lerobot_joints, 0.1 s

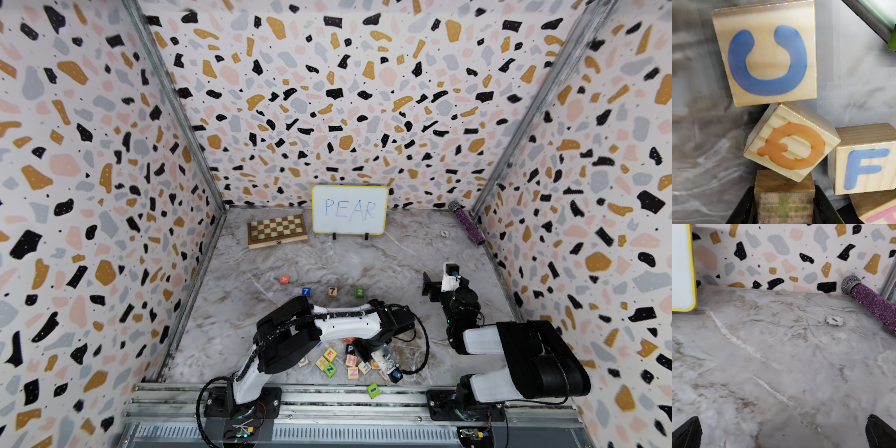R joints 4 86 11 60 4 -3, 356 -296 99, 97 -2 -25, 0 -100 8, 94. L joints -69 117 83 -55 -1 75, 136 -47 17, 0 1 -100, -59 81 1, 29. Camera -106 64 883, 66 -1 -75, 1 -100 2
{"right_j1.pos": 3.6, "right_j2.pos": 85.5, "right_j3.pos": 10.9, "right_j4.pos": 60.0, "right_j5.pos": 4.3, "right_j6.pos": -2.9, "right_grip.pos": 100, "left_j1.pos": -69.3, "left_j2.pos": 117.3, "left_j3.pos": 83.0, "left_j4.pos": -55.4, "left_j5.pos": -0.6, "left_j6.pos": 74.6, "left_grip.pos": 31}

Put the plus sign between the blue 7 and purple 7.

{"right_j1.pos": 3.6, "right_j2.pos": 85.5, "right_j3.pos": 10.9, "right_j4.pos": 60.0, "right_j5.pos": 4.3, "right_j6.pos": -2.9, "right_grip.pos": 100, "left_j1.pos": -69.4, "left_j2.pos": 115.1, "left_j3.pos": 86.9, "left_j4.pos": -61.8, "left_j5.pos": -0.5, "left_j6.pos": 74.6, "left_grip.pos": 20}
